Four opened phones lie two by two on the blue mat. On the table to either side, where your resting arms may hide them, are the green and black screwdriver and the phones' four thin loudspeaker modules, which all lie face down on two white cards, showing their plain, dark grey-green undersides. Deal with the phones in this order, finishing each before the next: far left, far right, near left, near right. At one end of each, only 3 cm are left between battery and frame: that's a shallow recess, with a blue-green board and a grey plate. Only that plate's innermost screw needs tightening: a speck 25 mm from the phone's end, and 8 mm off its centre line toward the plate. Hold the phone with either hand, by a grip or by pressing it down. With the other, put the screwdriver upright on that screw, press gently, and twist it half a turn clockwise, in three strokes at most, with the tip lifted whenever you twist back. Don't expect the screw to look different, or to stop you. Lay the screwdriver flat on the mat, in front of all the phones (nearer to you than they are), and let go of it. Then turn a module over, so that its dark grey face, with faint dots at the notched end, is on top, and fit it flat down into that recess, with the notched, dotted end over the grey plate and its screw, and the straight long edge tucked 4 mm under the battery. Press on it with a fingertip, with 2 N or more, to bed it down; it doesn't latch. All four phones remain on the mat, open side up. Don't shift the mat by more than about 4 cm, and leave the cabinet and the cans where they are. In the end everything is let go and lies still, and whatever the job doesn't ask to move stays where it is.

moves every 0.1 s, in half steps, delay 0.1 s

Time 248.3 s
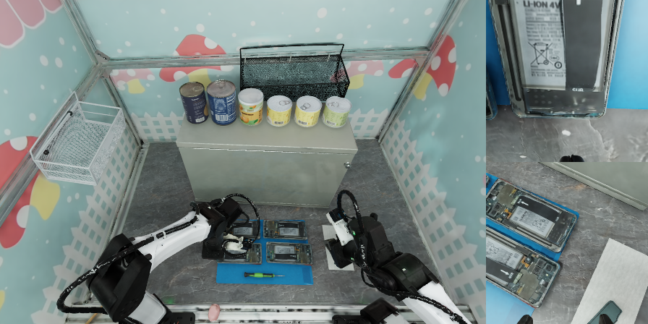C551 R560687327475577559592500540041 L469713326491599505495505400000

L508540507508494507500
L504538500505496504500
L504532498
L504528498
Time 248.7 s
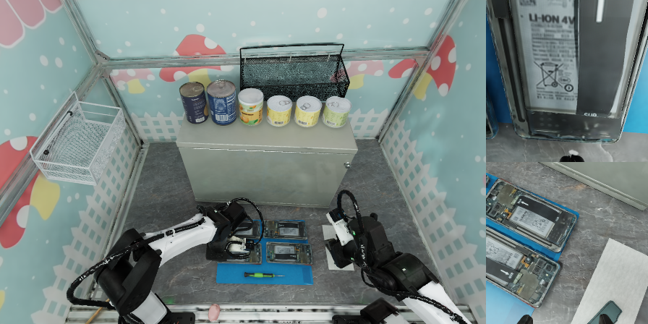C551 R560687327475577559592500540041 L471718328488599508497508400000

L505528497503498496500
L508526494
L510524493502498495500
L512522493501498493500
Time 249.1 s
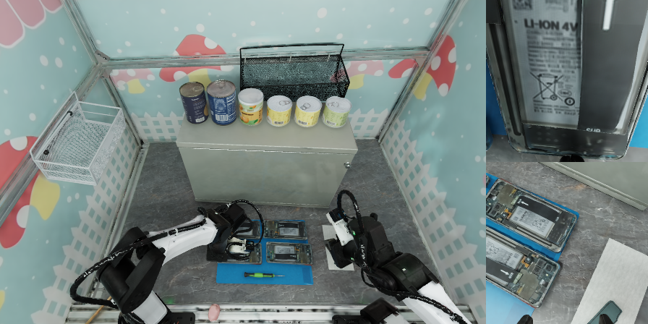C551 R560687327475577559592500540041 L471720328488599509497509400000

L510520493499498494500
L509516491
L507514487
L504512486
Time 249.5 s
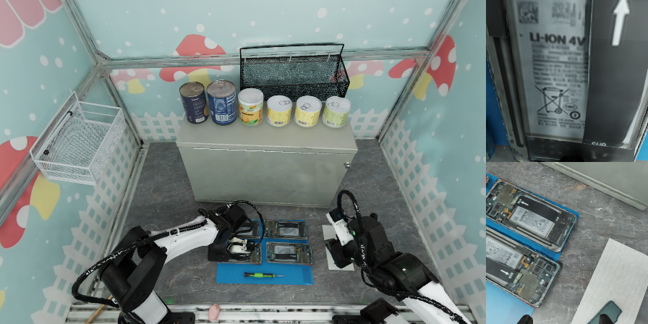C551 R560687327475577559592500540041 L472722329490599510497510401000

L504512486
L504512486
L505508488
L503508489
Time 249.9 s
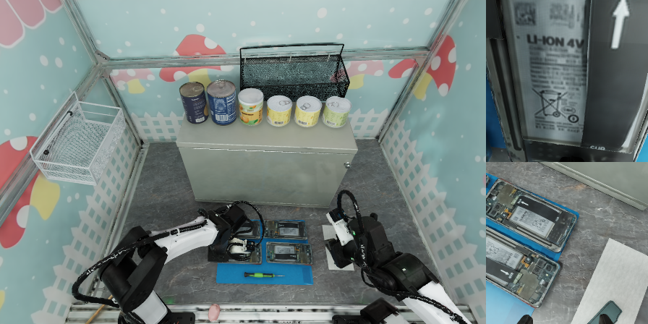C551 R560687327475577559592500540041 L472722329490599510498510401000

L503506489
R484506495498490496495 L510478493
R469512489494480494495 L518448495
R461516487493474490500 L522432499
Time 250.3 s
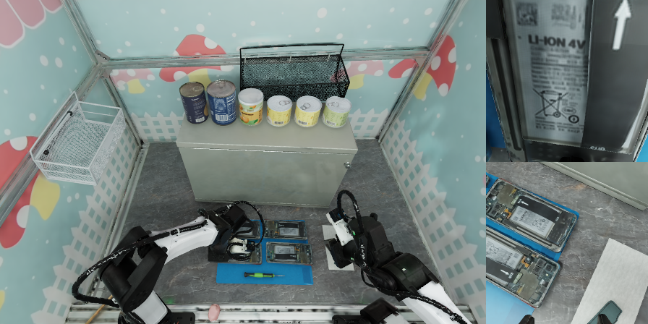C551 R559687327474577558591500541038 L472722328490599510498509400000

R452518482493468488500 L521420505503494489500
R445518482493464486500 L510418502505484484500
R440518480493460486500 L502426495508476476540
R441520482493458486500 L501432497509468470540
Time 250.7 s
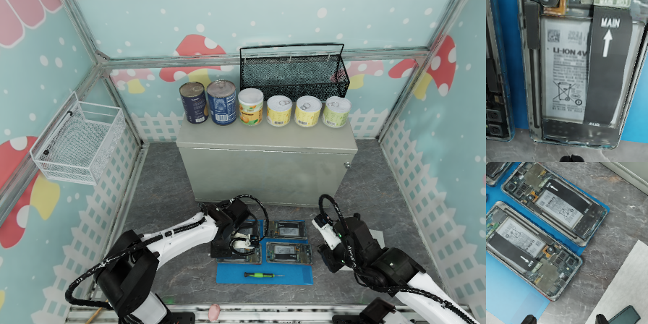C551 R551691324470582549583497555036 L476713329495599510501510401007

R440520480494458485500 L499442498512464467524
R438520481494456485500 L495456496509462466500
R434518478493454488500 L497462495511462465500
R433516481493456488500 L503460501513462461500
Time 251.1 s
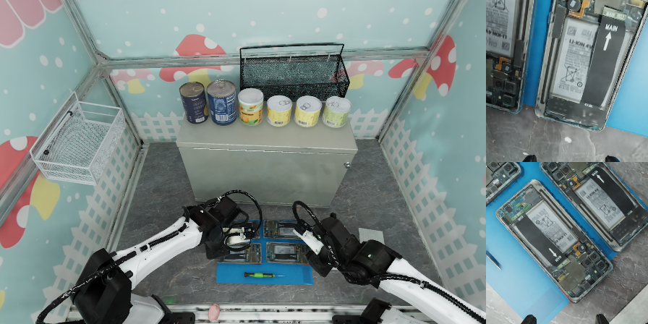C551 R543696320470588537570493571036 L475705327507599515519513403039

R432518475492454489500 L506458503515462460500
R431520473490454489500 L506456508516460458500
R433522472490454489500 L507456510516460458500
R434524469487452489500 L507456510516460458500
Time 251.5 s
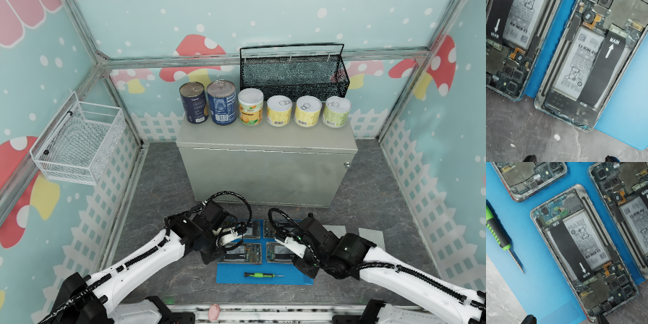C551 R533699318471592527552492585036 L474701325520595523539513409039

R436524468487452489500 L510454511518460457500
R438524467487452489500 L511452512519462458500
R457516471489464492500 L510460515514472467500
R464518471489466492500 L511460517515474469500
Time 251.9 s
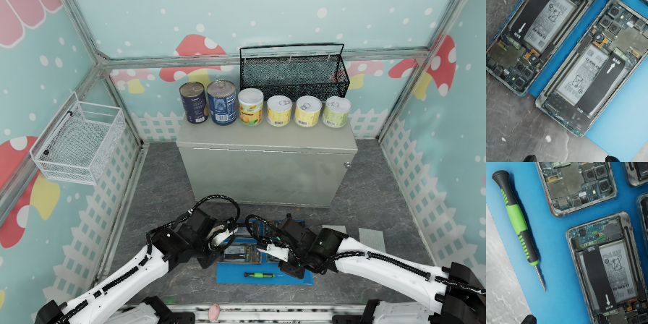C551 R523703316473595517533493594036 L473697324530590533557510419039

R472520472488468490500 L510462515515474472500
R472524469487468489500 L507462514515474472500
R484522470488474490500 L507464517515480476500
R496522471488478490500 L508466519515484481500
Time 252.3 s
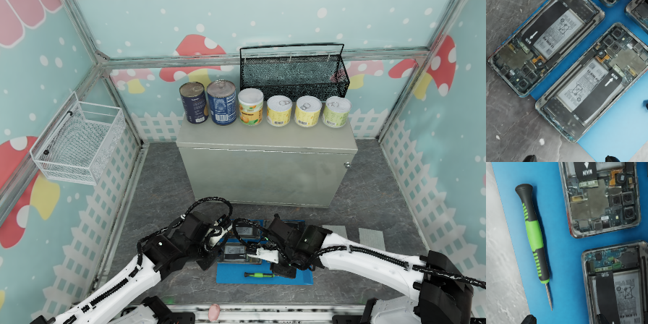C551 R517705315474596511521494598036 L474695323536585539567505426039

R501522472488480490500 L507470517516486483500
R502526474488480490500 L507468517516486483500
R502528474488480490500 L505466518517484482500
R502526474488478490500 L506464520517484482500
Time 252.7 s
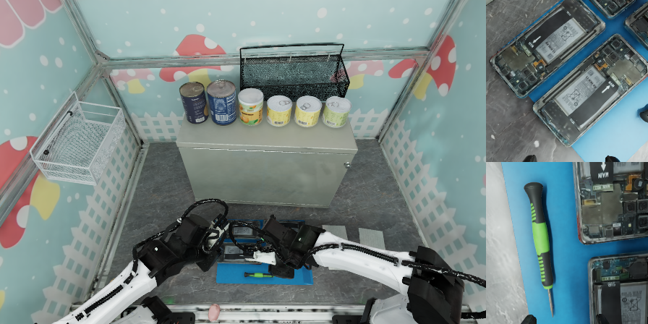C551 R517707314476597508514495599036 L474694323538582542572502430039

R500526475488478490500 L506466520516484483500
R500520475489482492500 L504468520516488487500
R503514476490488494500 L504470520515490490500
R503508476491490496500 L504474520516494492500
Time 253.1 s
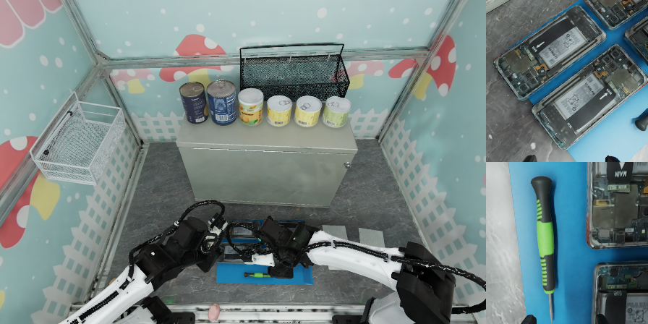C551 R516710314479598506507496600036 L474693323540580545576499434039

R503506476489492497500 L504474520514494493500
R503506476489492497500 L503474519514496493500
R504508478489494497500 L505474518514496493500
R507508478491494496500 L504476516512496493500
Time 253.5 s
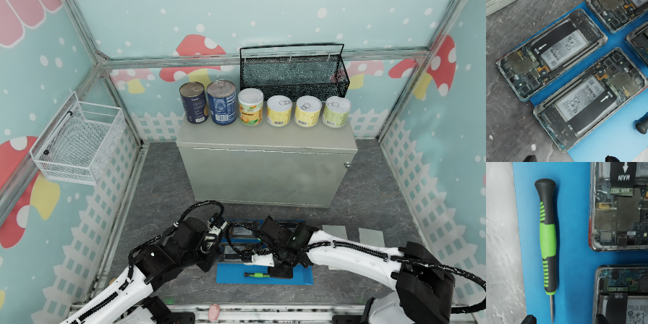C551 R516710313478597504505497600036 L474692323540579547576499436039

R509508482493496495500 L502484512510498497500
R508504489495498496500 L502492508
R506504494 L502496504
R504502498
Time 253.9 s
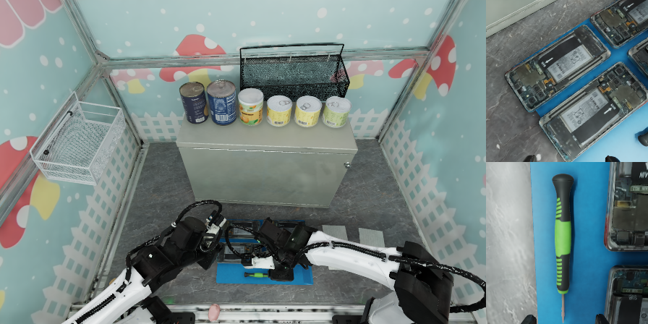C551 R516711311480598501503500600036 L474690325541576551578501437039

hold
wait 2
R496522502
R492540502
R489552501501504502500
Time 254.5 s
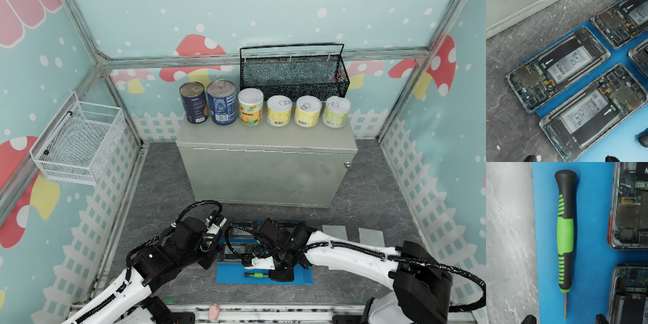C551 R516712311480598500503501600036 L475689325541575551577501437039

R496544500
R496536502
R494530506
R495532503
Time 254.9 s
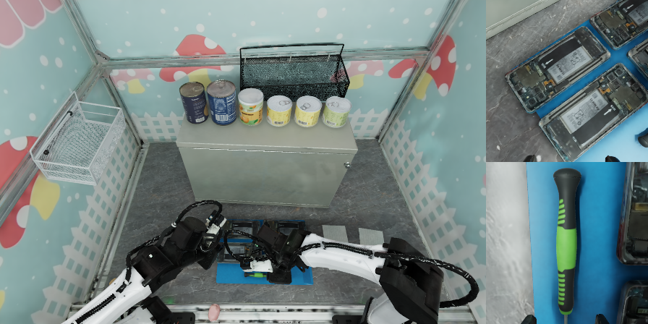C551 R515717311481598500503501600036 L475689325541575551577501437039

R498534501
R500528500
R500526500
R502526499
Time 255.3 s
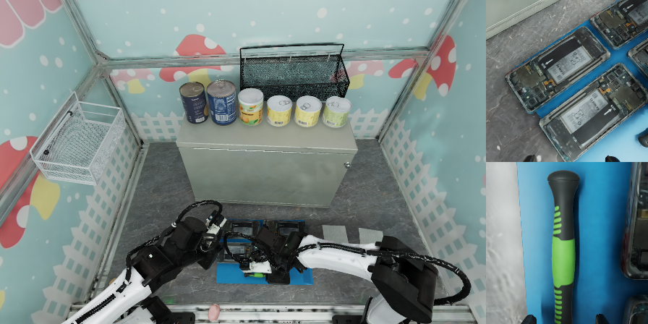C551 R515721311480598500503500600036 L475689325541575551577501437039

R502528499
R504522498
R502516499
R504512498
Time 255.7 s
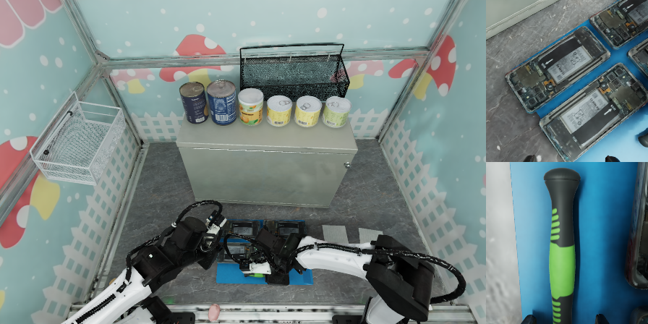C551 R515723311480598500503500600036 L475689325541575551577501436039

R504512498
R505512497
R505512497
R505510497
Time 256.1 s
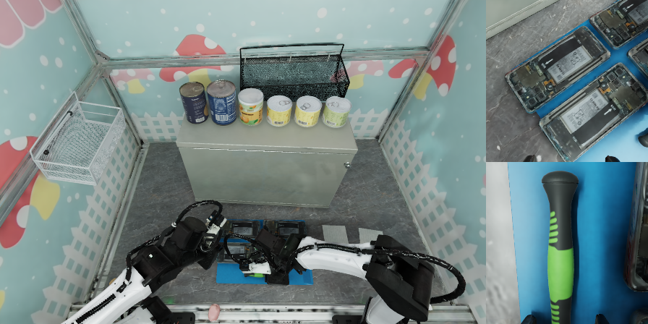C551 R515724311480598501503500600036 L475690325541575551577501436039

R502504499
hold
hold
R502502499502500499464
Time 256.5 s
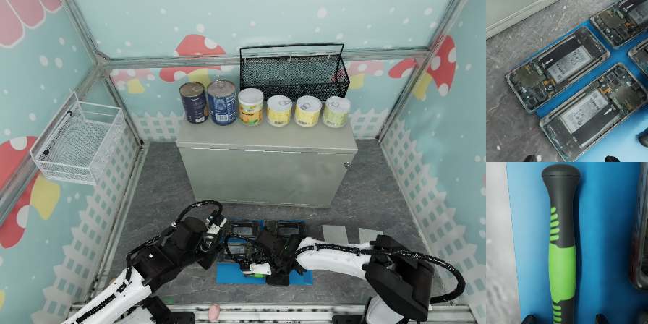C551 R515724311480598500504500600036 L475690325541575551577501436039

R502502499502498499464
R504504500501498497484
R504502500499500498491
R504502500499500498491
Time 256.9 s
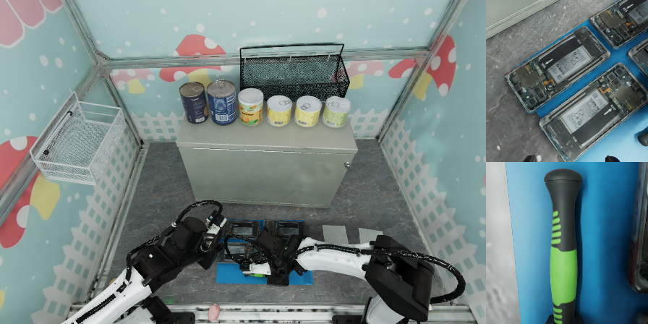C551 R514724311479598501504500600010 L475689325541575551577501436039

R504502500499500498491
R507472501 L517494502488498495500
R508442503 L534490505477494492500
R509430504 L541486505476494488500
R508412516504500512491 L549492503467492486500
R507406526506502524491 L552496500460490485500
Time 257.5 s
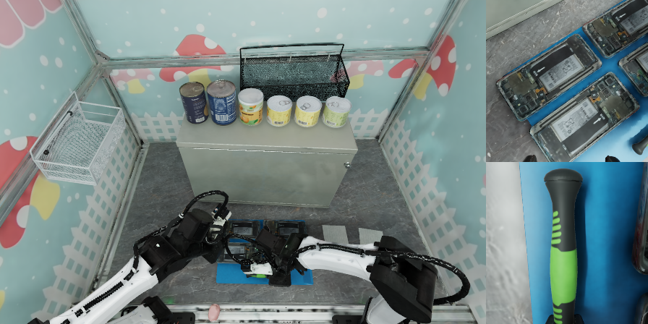C551 R516721310482598499504502600010 L479687328541578546578495438039

R514416535506504537491 L562482501457488479500
R520432537505504545491 L565482499453488480500
R523450535506502549491 L565488495451488481500
R515454537506498554491 L563490491449488480500
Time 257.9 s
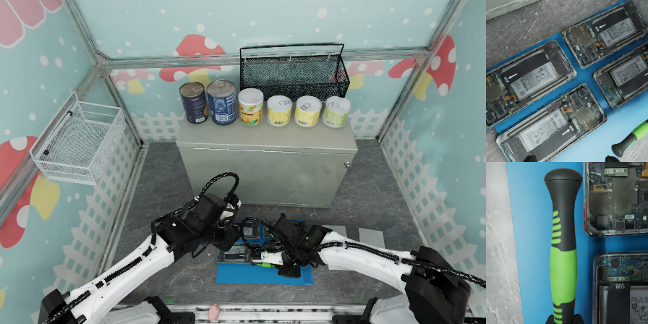C551 R521712315468595503510500600010 L489684331545582534580479444039

R505450545511498560491 L562490490447488481500
R502444546513496563491 L562488490447488481500
R499440546516496564491 L562486490447488481500
R498436548518494563491 L562488490445488482500
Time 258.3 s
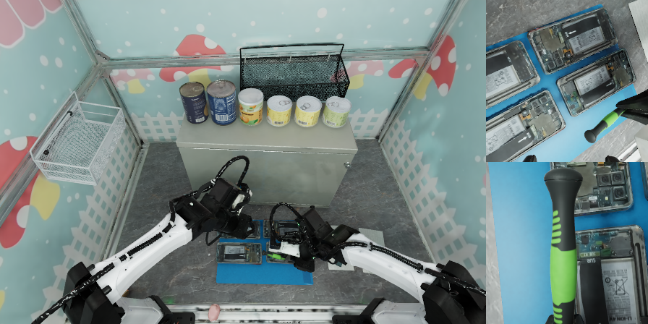C551 R528710321449586506516503599010 L500681333551584519580461456039

R489442535517492550491 L539494484458492488500
R489442531518490547491 L535496484460492489500
R491444530517492545491 L532494483460492489500
R498444530516494543491 L536492488462492488500
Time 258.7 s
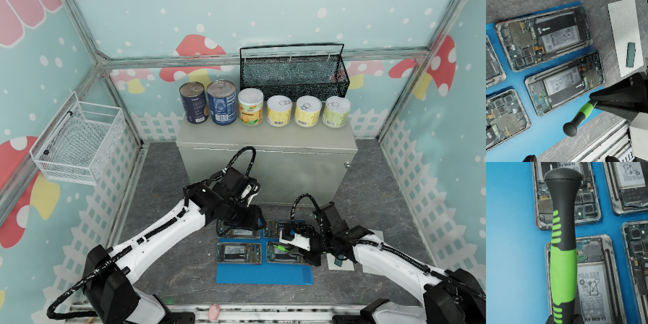C551 R531707325433574509517504598010 L507678334556582507579449467039

R495448525516494535491 L525498487469494492500
R491450521517492532491 L517500484472496494500
R491454518514494531491 L517498484474496493500
R497458520513496529491 L519498490476496492500
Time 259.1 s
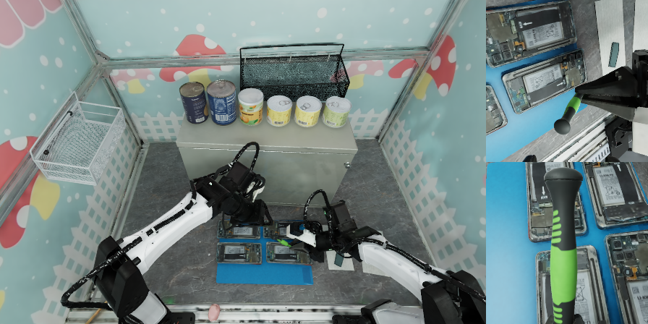C551 R532704328424564511517504598010 L512677335560580501578442475039

R499460519512496527491 L517500489475496495500
R499460519513496525491 L517502489475498495500
R499464519512496523491 L517500489477498494500
R499466516511496521491 L514500488477498494500
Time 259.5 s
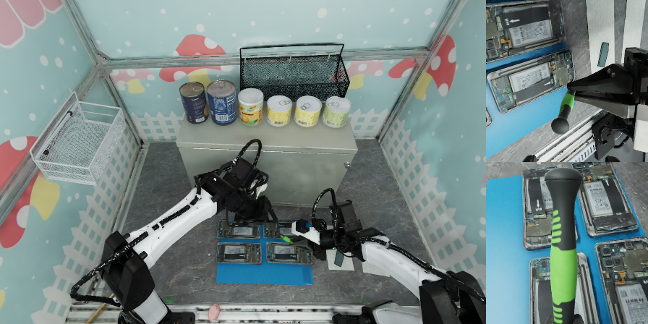C551 R533703330419558513519503598010 L515676335562579496577439480039

R498468513509494518491 L507502487480498497500
R494470510510494515491 L502502487485498497500
R493472508509494513491 L500504487486498499500
R493472508508496511491 L498506488488500499500
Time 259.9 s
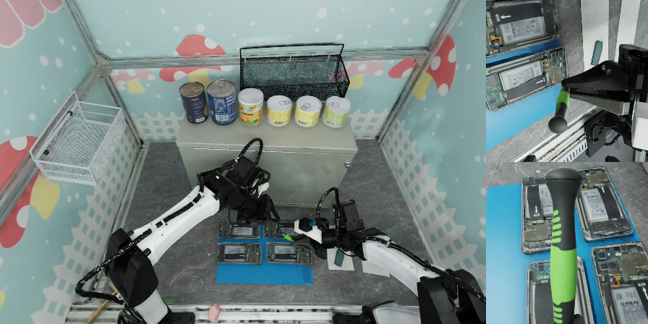C551 R534702331417554514518503598010 L517675335563577494576437484039

R495474507507496510491 L498506488488500499500
R495476507507496510491 L498506488488500499500
R495478507506496508491 L499506489491500500500
R497480506507498505491 L498506492493500499500
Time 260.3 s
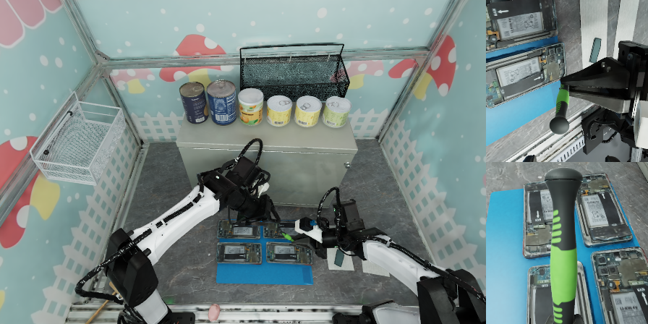C551 R534701331415552513517503598010 L517675334563577492576436485039

R497484506506498503491 L498508496
R499488507 L498508496
R499488507 L498508496
R499490507 L497508499
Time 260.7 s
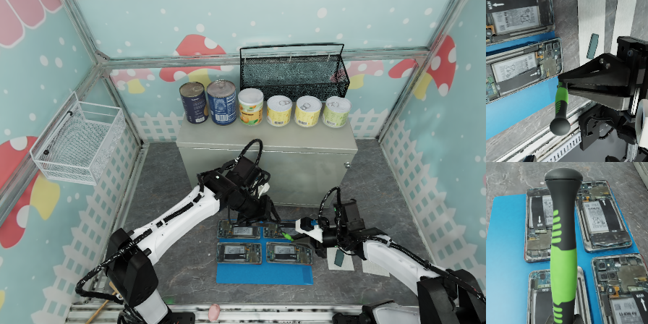C551 R533700331414550513516502599010 L517675334564576490575435486039

R498494505 L497506499
L498504501
hold
hold
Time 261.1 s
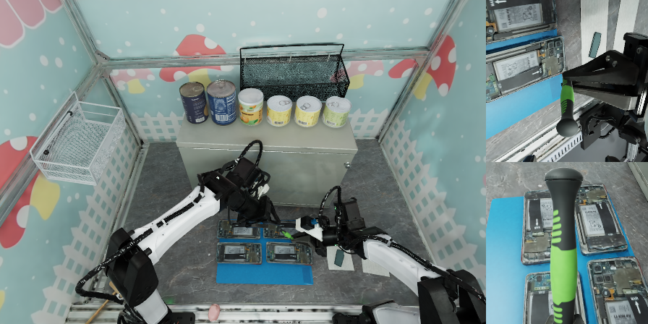C551 R533699332414549513516500599010 L517676333564576490575435487039

hold
L518524500
L536546495
L538546498
L546540501
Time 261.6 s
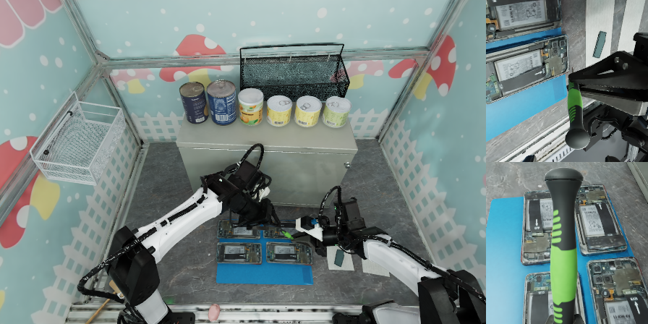C551 R533699332414549514516500599010 L518681332563577488576436488039

L545526508510498497500
L541524510510496497500
L531520511508496498500
L524518512509496500500
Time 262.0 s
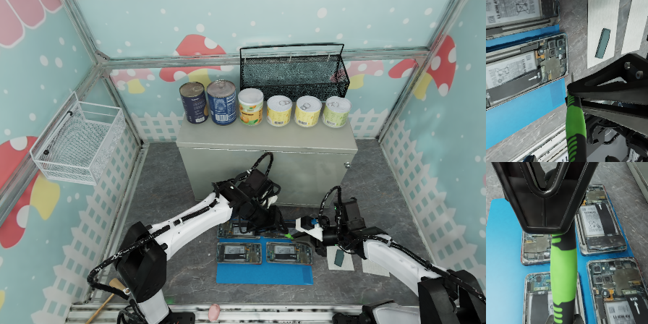C551 R533699332414549514516500599010 L524687331563577486576436488039

L523516513509496500500
L525514509509496500500
L523516508509496500500
L521514509509496500500
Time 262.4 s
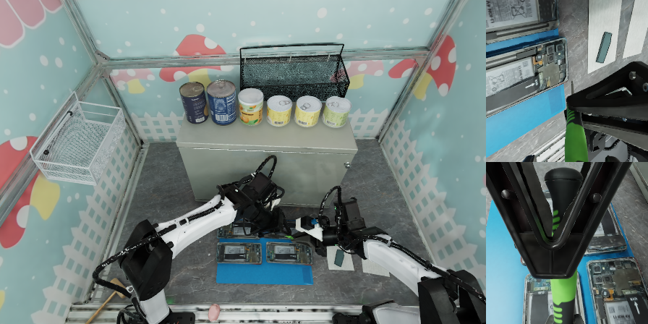C551 R533699332414549514516500599010 L527690331563577487576436489039

L519512510509498500500
L519512510508498498500
L516510509507498501500
L514506509507498501500
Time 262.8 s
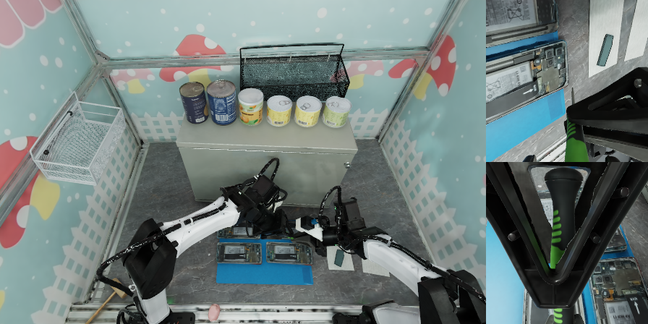C551 R533699332414549514516500599010 L528692331563577487576436488039

L511500508509498500500
L510496511508498498500
L510494511508496498500
L507496510508498498500
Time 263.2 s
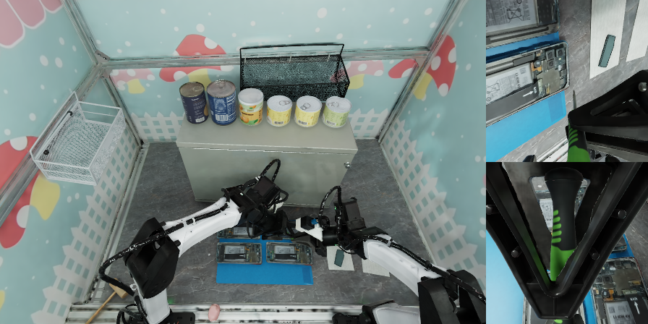C551 R533699332414549514516500599010 L529693331563577487576436488039

L506496508506498499500
L503496505
L502498504
hold
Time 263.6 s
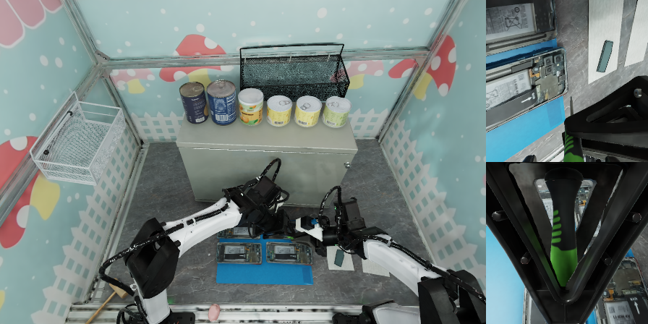C551 R533699332414549514516500599010 L530693332563577490576436488039

hold
hold
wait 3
L499498498500500500461
L499498498500500500461
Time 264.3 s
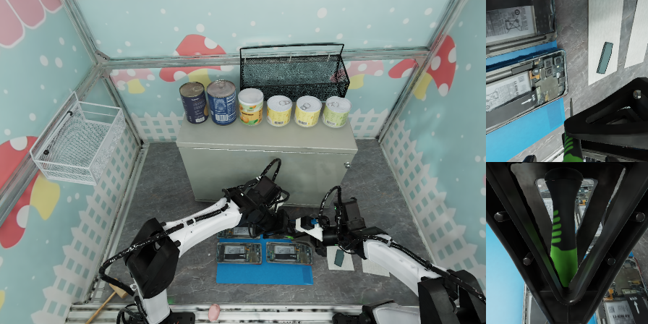C551 R533699332414549514516500599010 L530693332563577490576436487028

L499498498500500500484
L497498499500500500488
L499498498500500500488
L499498498500500500488
R502500499498500501527
R502500499498500501527
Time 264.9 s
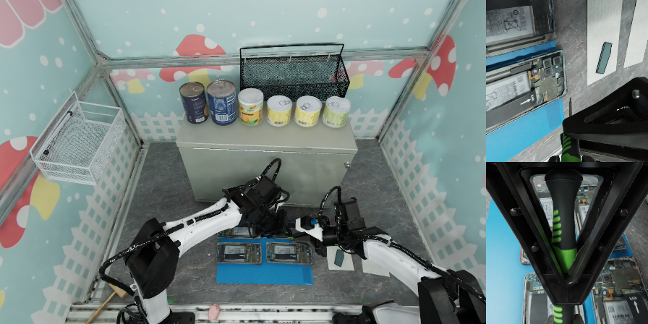C551 R533699332414550514516500599013 L530693332563577490576436487012

R499500498500500500520
hold
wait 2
R527484495
R552470491
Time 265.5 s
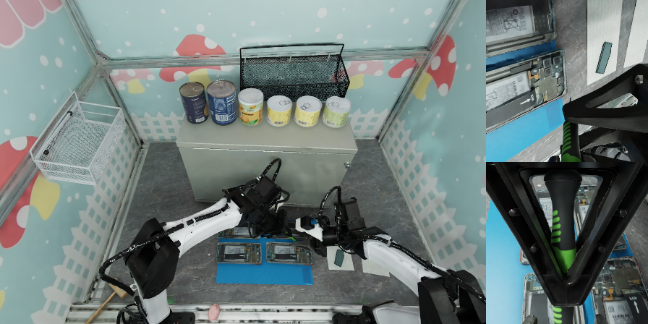C551 R533699332414550514516500599035 L530693332563577490576436487012

R571456485
R548472475484506504464 L493498499497490508490
R519498463470514507464 L487498500495482516490
R499518460459522508485 L483496502493474522490
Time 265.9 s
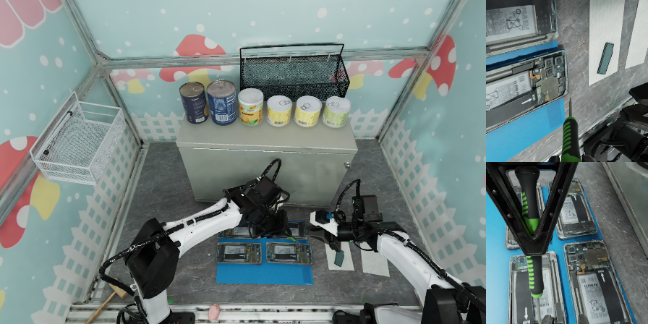C551 R544693335417551522524497597008 L530693331562578491577437489012

R496528466455530508500 L482488505494470523490
R496532480454536506500 L485480510496466522490
R500532491454540504500 L483480511497464524490
R503532496455544501500 L481482510495464525490
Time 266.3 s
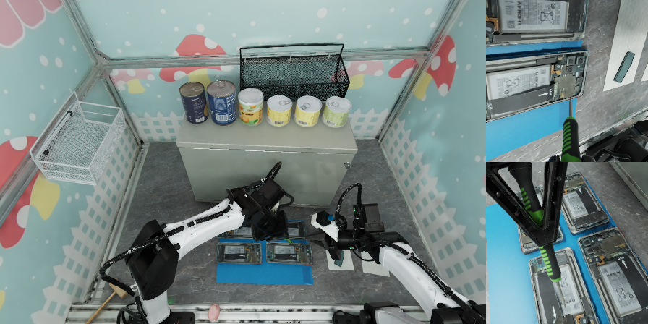C551 R543695330417551523536515592000 L528694331553585495585447502012

R504534500457544500500 L478486509493464526490
R506534499457546500500 L475492509493464526490
R507536501457546500500 L474500507493464529490
R509536500457546500500 L474506507492464531490
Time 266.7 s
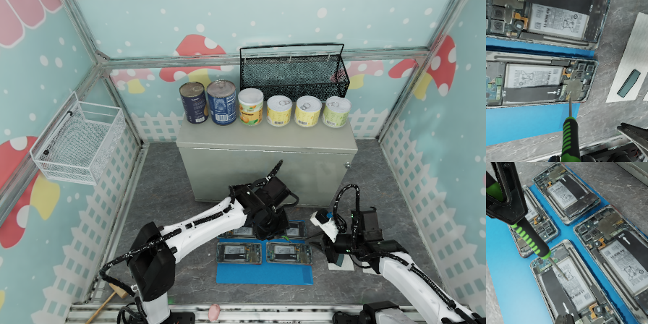C551 R543698330422556529552533579000 L525690331544590502588456517012

R509536500459546499500 L476508506490464532490
R509536500459548499500 L473516505488462533490
R509534500459548499500 L470518502486462534490
R510534502461548498500 L468518503487462536490
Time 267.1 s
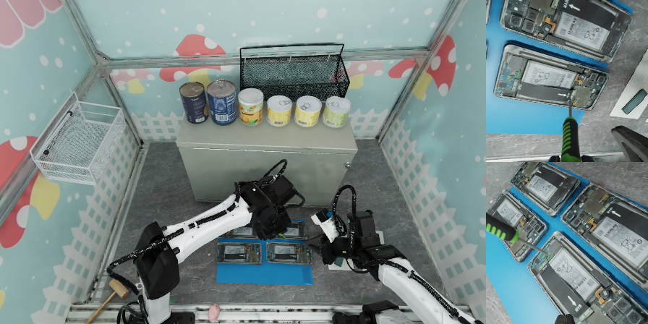C551 R544701329428561533566547558000 L523689332533594505589467532012

R513534502461548498500 L470514502489464535490
R512536501461548498500 L467516502489464535490
R512536498461548498500 L465516498487464536490
R512538498461548498500 L467520497487464536490
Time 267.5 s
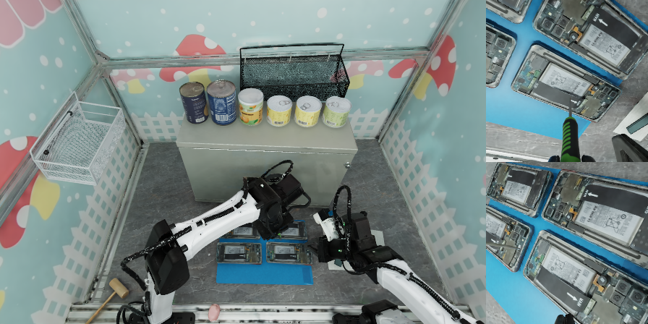C551 R544704329435567535576556533000 L521688333521598505585479548012

R513542495461548498500 L469524496487466536490
R513548495462544497500 L474538493489476531490
R514554493466538495500 L478546493491484525490
R513562495475528495500 L485552492492490520490
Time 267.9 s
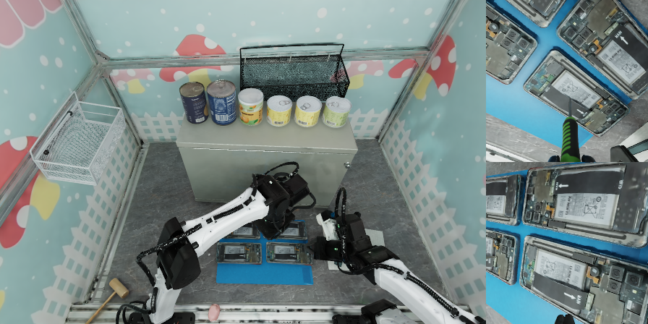C551 R545708329441573535579560507000 L520690333510599504580489560012

R510560497486518496500 L488554495493494517490
R507550501496510497500 L491556496493496517490
R503538505 L495552498494498514490
R500528509 L496548500496498514490
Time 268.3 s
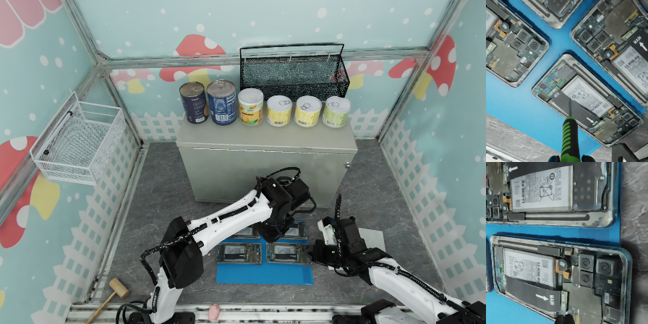C551 R546716327445577533580559494000 L520694332506600502579494562012

R500526509 L496542500495498512490
R501526506 L493542499495498512490
R503526505 L493542499495498512490
R502526504 L492542497495498512490
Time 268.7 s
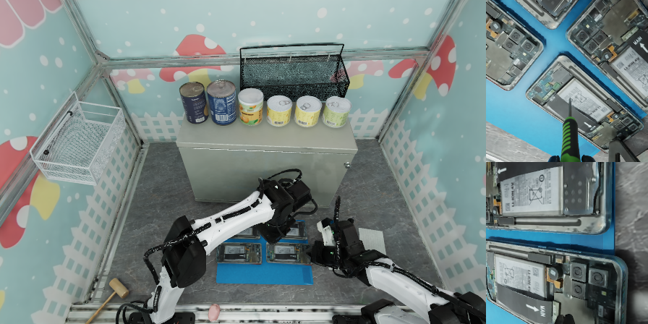C551 R546719328445577534580560494000 L521696332506600502578494562012

R502522504 L492540497495498512490
R504516503 L492536497495498512490
R503512501 L492532497495500512490
R504512500 L489530497495500512490
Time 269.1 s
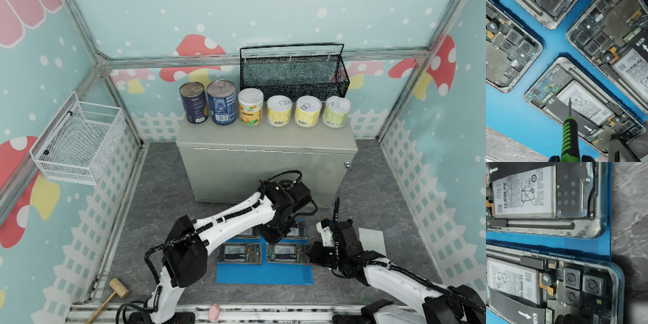C551 R546721329445576534580560494000 L521698332506600502578494562012

R504512498 L489528497495500512490
R505514497 L489528497495500512490
R504512498 L489524497497500511490
R502508499 L491514496497500508490
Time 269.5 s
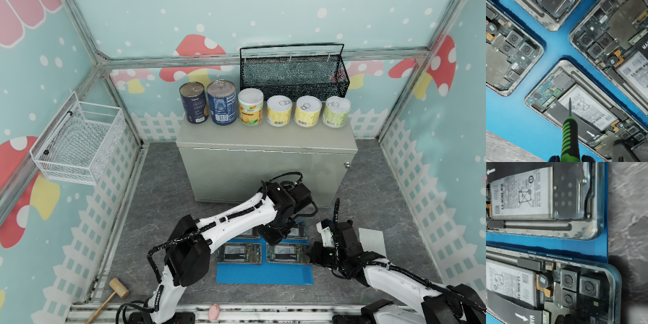C551 R546721329445576535580560494000 L521701332503600501578497562012

R502504499 L492502497
R503504496 L492500497
R503504496 L495500498
R503504496
